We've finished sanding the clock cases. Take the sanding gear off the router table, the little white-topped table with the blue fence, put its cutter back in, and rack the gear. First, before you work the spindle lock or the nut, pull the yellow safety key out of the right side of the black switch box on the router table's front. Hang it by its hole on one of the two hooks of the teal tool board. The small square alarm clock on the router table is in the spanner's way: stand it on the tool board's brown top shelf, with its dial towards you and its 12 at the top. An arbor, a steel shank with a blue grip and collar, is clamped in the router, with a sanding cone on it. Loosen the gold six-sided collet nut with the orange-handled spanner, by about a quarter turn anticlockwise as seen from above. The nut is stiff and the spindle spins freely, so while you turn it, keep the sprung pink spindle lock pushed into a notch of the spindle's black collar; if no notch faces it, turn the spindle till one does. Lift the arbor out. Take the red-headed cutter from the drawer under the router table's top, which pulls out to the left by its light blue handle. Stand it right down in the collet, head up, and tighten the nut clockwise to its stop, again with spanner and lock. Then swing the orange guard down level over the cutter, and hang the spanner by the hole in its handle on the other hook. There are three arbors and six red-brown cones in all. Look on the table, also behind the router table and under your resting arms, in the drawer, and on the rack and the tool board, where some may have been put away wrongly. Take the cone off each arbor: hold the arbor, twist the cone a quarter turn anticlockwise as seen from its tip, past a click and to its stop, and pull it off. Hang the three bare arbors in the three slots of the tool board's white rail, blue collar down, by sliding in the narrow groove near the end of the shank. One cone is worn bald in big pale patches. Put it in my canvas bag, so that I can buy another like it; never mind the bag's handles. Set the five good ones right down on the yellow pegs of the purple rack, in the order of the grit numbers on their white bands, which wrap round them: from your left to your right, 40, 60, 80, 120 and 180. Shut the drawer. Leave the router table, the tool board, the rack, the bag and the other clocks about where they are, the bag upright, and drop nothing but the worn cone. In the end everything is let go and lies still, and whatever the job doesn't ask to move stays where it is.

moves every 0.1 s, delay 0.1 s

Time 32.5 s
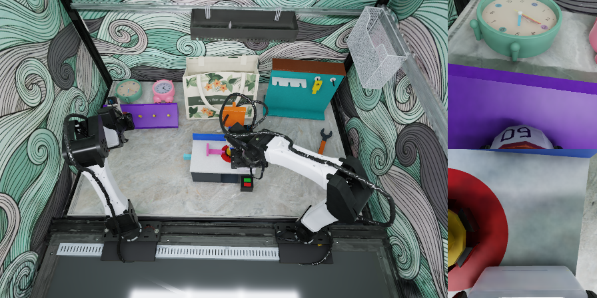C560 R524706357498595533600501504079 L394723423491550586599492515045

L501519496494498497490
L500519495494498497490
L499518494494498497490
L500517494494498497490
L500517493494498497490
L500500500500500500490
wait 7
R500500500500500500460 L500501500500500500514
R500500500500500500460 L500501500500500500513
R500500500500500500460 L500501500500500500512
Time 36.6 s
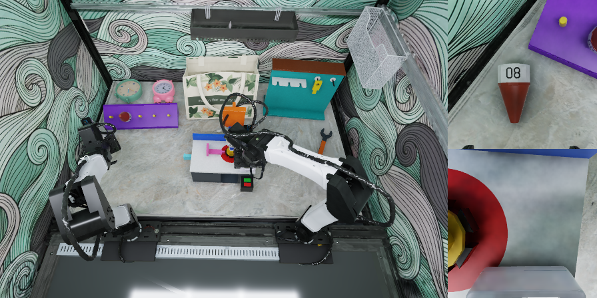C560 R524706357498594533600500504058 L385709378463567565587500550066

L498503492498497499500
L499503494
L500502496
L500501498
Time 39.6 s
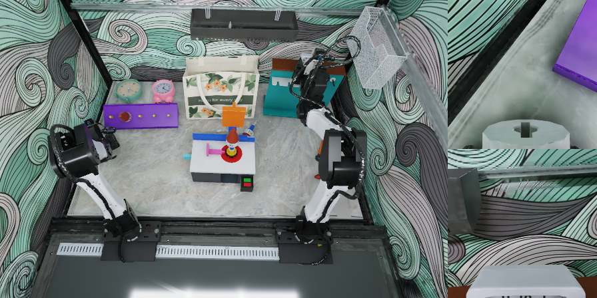C560 R582657441515493599599504485058 L372734396462567563586500551066

R505476515530496490490 L498491508503500501500
R499483505523496492490 L498491508503501501500
R494493496515496495490 L498491508503501501500
R492502494510496496490 L498491508503501501500
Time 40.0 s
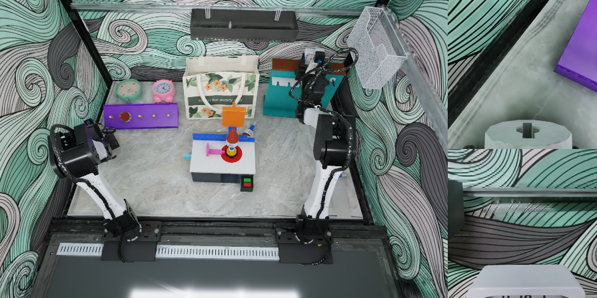C560 R587660450514474595599500485058 L371734396461567563586500552066

R488499496507495498490 L498492507
R484497499505494500490 L499494505
R485495499504494500490 L500496503
R488494498504495500490 L501498502
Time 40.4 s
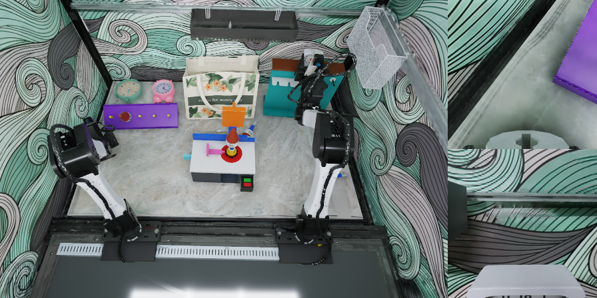C560 R586660450514470594599500486058 L371732397461566564586500552066

R488494498504495500490 L500498501
R488494498504495500490
R488494498504495500490
R488494498504495500490
R490495499503496500490
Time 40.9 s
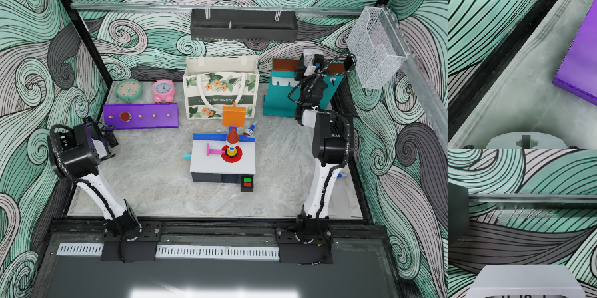C560 R586660450512469594599500487058 L371732397461566564586500552066

R493497499502497500490
R497500499
hold
R501503500
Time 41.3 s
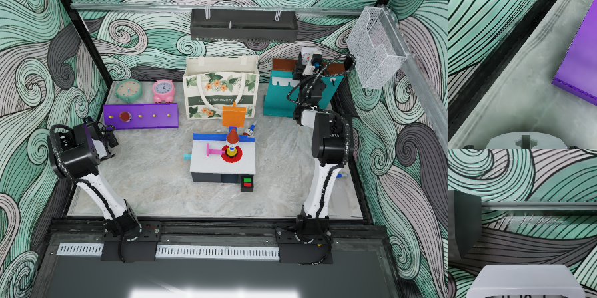C560 R583658450509466594600501491058 L371732397461566565586500552066

R501503500
R501503500
R501503500
R501503500
R501503500
R501503500
R501502500
hold
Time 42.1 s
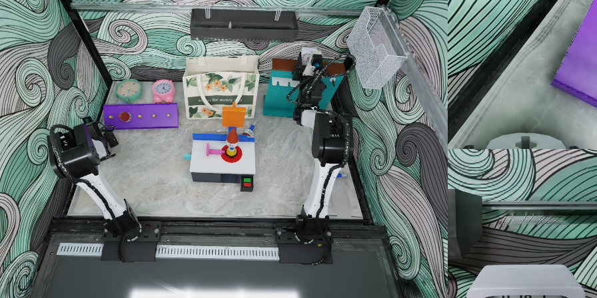C560 R583658449509466594600501491058 L371731397461565565586500552066

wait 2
R501503499
R501506498
R501508497
R501506497
R501504498
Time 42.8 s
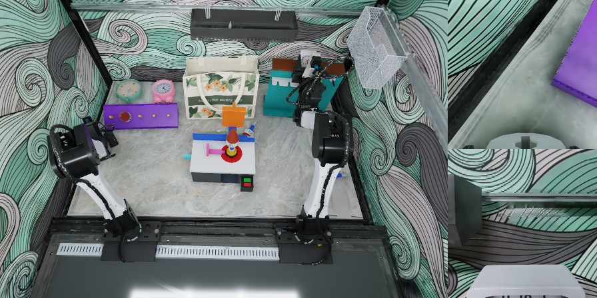C560 R583661449509468594600501491058 L371731397461565565586500552066

R501504498503501500490
R501505498503501500490
R500505498
R500506499
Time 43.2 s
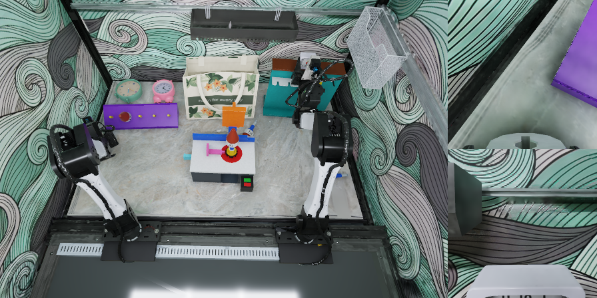C560 R583663449509467594600501491058 L371731397461565565586500552066

R500509500
R500509500
R500507503
R501505505
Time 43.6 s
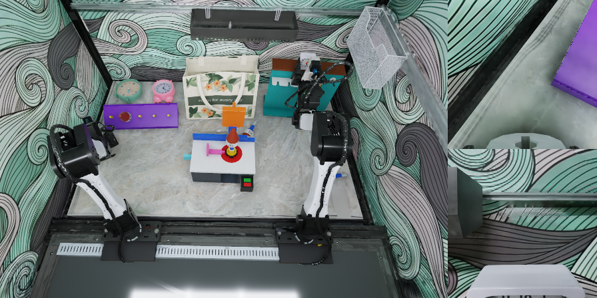C560 R583663448509464593600501491058 L371731397461565565586500552066

R500504506
R500504506
R501504505
R500504505
R500504505
R500504505
R500504504
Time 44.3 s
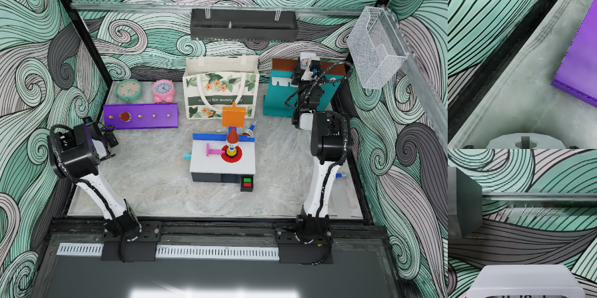C560 R583663449509464593600501491058 L371731397461565565586500552066

R500504502
R500504501
R500504501
R500504501
R500504501
R500504501
R500504501
R500504501
R500503501
R500503501
R500503501
R500503501
R500503501
R500500500500500500490
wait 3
R500500500500500500525 L500500500500500500460
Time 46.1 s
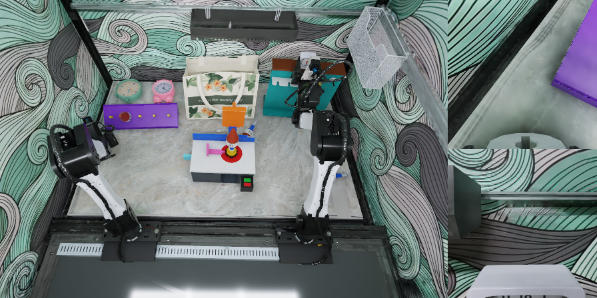C560 R583663449509465593600501490058 L371731397461565565586500552066

R500500500500500500525 L500500500500500500460
R500500500500500500522 L500500500500500500460
R499498499 L500501500500500500460
R499498499 L500500500500500500460
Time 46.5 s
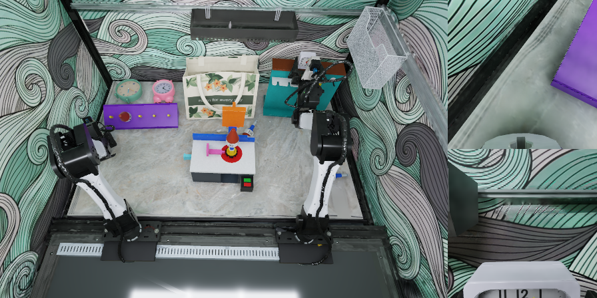C560 R584664450511466593599502489081 L371731397461565565586500551044

R499498499 L500500500500500500460
R499498499
R499498499
R499498499
R499498499
R498489482503500499500
R497480465505501499500
R497488455499501500500
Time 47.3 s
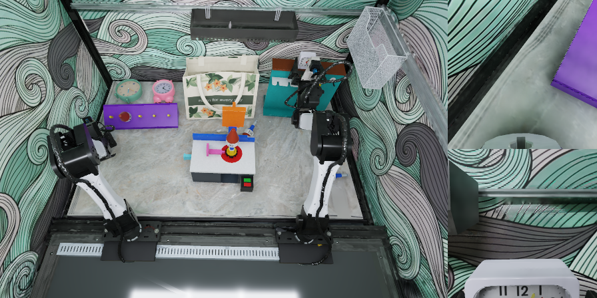C560 R583665448510467594599501489081 L371731397461565565586500551044

R498488454495501501500
R508488449488503503500
R516493445480505504500
R522500441476507506489
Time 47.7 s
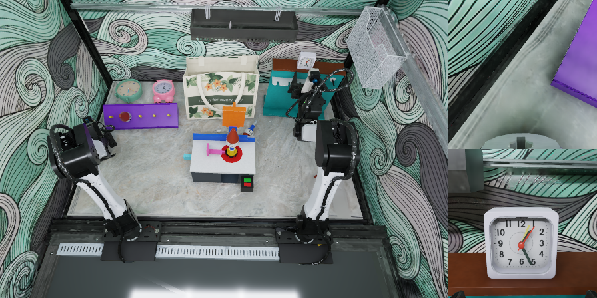C560 R583671435510483598599500489081 L371731397461565565586500551044

R524508440475508507489
R525521440473509508485
R524530439471510508491
R524531437472511508487
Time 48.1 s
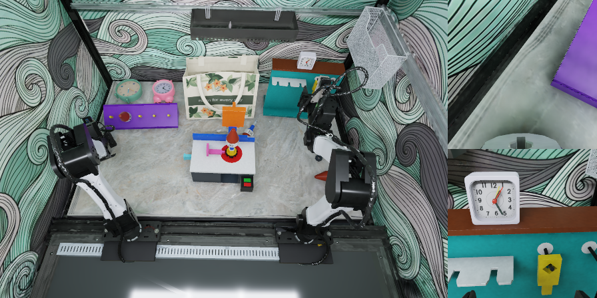C560 R588674416516510598599500484065 L371731397461565565586500551044

R524530435472512509492
R524523435474513509488
R524518435475514509492
R521520435475514510495
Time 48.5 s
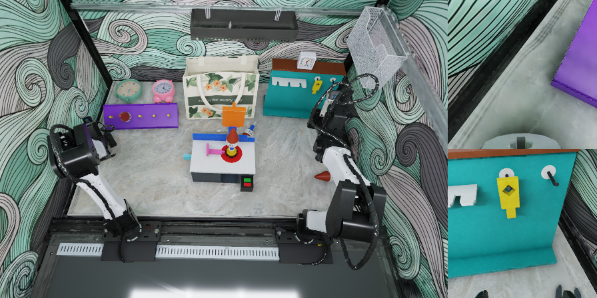C560 R595683398523540589597500475049 L371731397461565565586500551044

R519521435474514511500
R516519446475513511500
R513518455477512511500
R509511472484509508500
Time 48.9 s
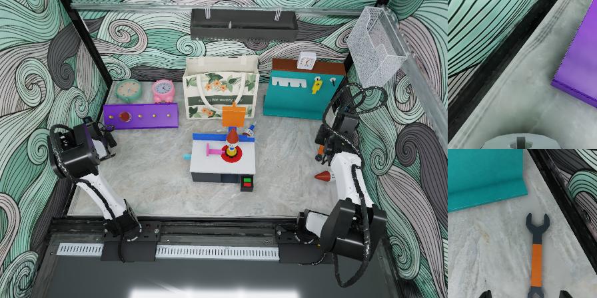C560 R601693380528567569593499463047 L371731397461565565586500551044

R507505485490506506500
R505497495497504503500
R506488501503504501500
R506483504506504499500
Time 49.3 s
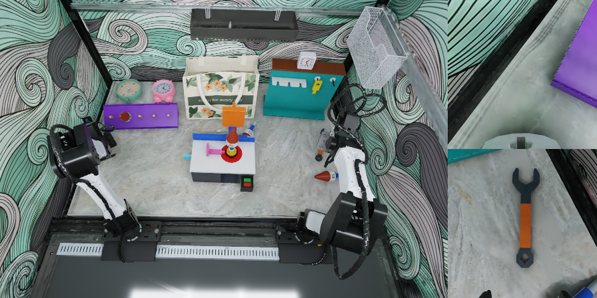C560 R602699373525580554592498460047 L371731397461565565586500551044

R507481506507504499500
R507480507508503498500
R507480507508503498500
R506483506507503498500
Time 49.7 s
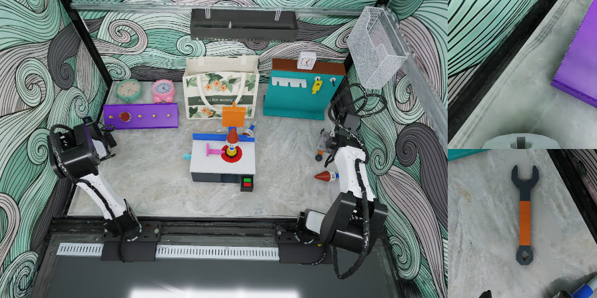C560 R602699373525581553591499459047 L371731397461565565586500551044

R505485505506502498500
R504489504505501498500
R502493503504500499500
R501497501
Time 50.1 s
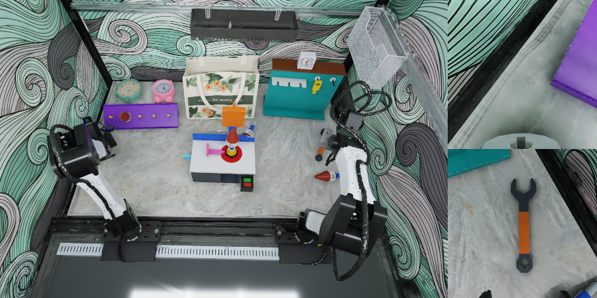C560 R603695374527578557590500457047 L371731397461565565586500551044

hold
R499502500
R499503499
R499503499
R499503499
R499503499
R499503499
R499503499
R499503499
R500503499
R500503499
R500503499
R499503499
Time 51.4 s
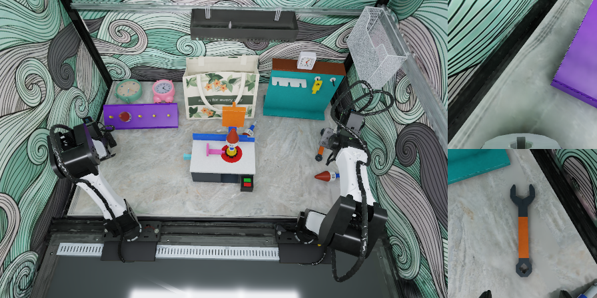C560 R604694374528576558590500457047 L371731397461565565586500551044

hold
hold
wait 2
R499508503497499502500 L501492499499499499490
R498516507494497505500 L502483497498499499490
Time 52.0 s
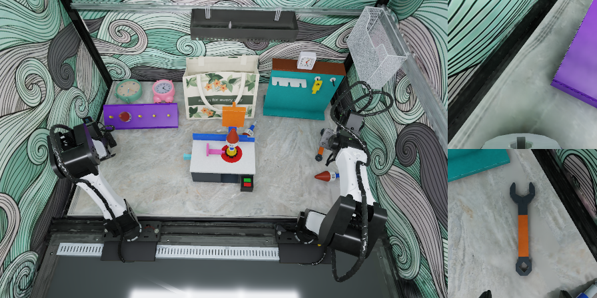C560 R604695374527577558590500457047 L371731397461565565586500551044

R500529512490497507500 L514475497501500494490
R503536517488497507500 L526471499505501489490
R507535522489497506500 L540471500513498475490
R510532526491497505500 L554476499518496462490
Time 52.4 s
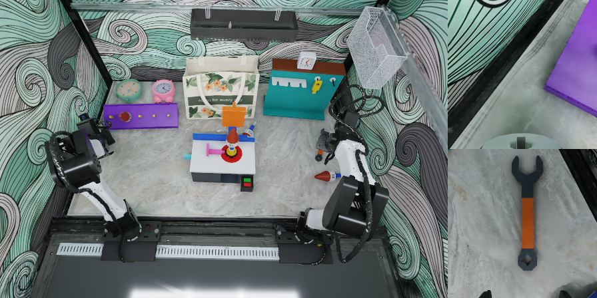C560 R603707376521586547591501459047 L373722397463564567585494552044

R511532526493498504500 L561483496518494450490
R510534524493498504500 L562485497516493443490
R509533521495499503495 L559485500513493439490
R509531520496499502495 L558485501510493436490
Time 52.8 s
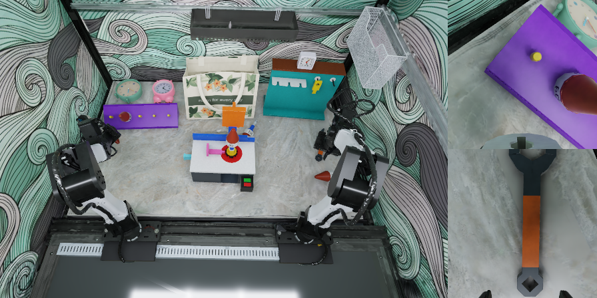C560 R606720382515592537592501460046 L387714397483559579570451552044

R506527513497499502500 L556486507504494434490
R504526507498499502500 L554486512500495433490
R503521506 L550482517497496434490
R503519506 L546477522495496435490
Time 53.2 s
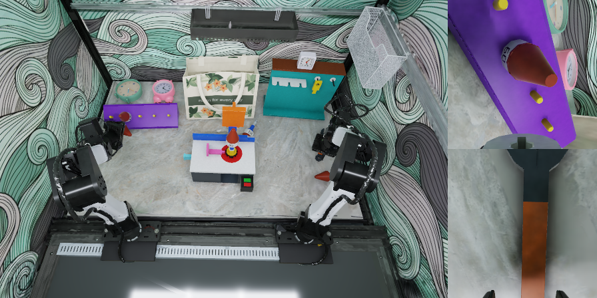C560 R607730385513593533592501460042 L401709399510553584525417549044

R501520503498500501500 L538484520491497441490
R500520500497500501500 L532492517488497447490
R503513499496502500500 L521497512489497460490
R505506499496504499500 L514499510491498471490
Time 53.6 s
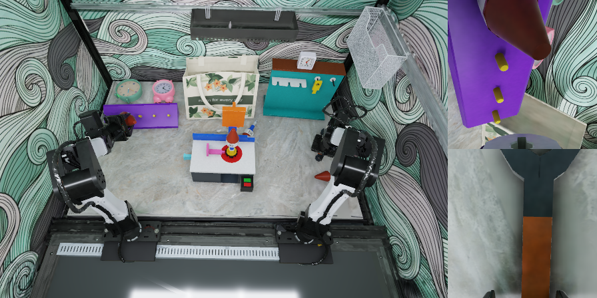C560 R608734387513593534592502460042 L409705405530546584476419553044

R505502499497503499500 L510498507495499482490
R505501500497503499500 L508498506497501489490
R504501500497502500500 L507499504498501493490
R503501500498502500500 L507499504499502496490
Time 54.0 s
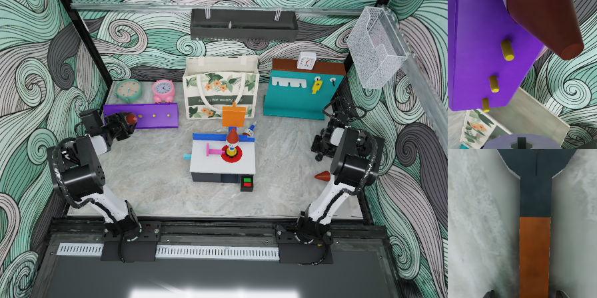C560 R608735387514593533592501460042 L410705406535544583461427556044

R502502499497502500500 L506500504499502497490
R502503498497502500500 L506500504499502497490
R502503498497502501500 L506501504499502497490
R501502498 L505502502
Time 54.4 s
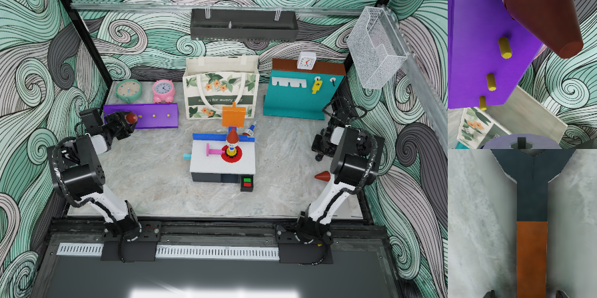C560 R609735387514594532591500459042 L411704407536544582460427556044

L503501500
hold
hold
hold
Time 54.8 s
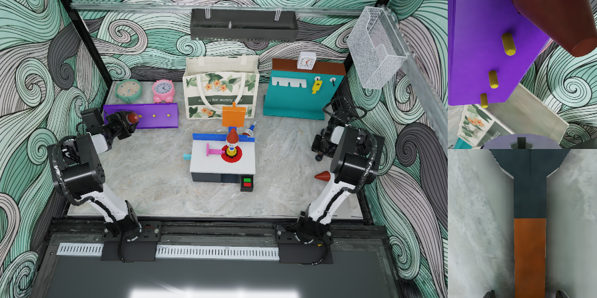C560 R609735387514594530591500458042 L412704407538543582459429557044

hold
hold
R500499501501499499460 L490510488494494508490
R499499502501499499460 L480520475489487516490
R499499502501499500481 L465526459482480529490
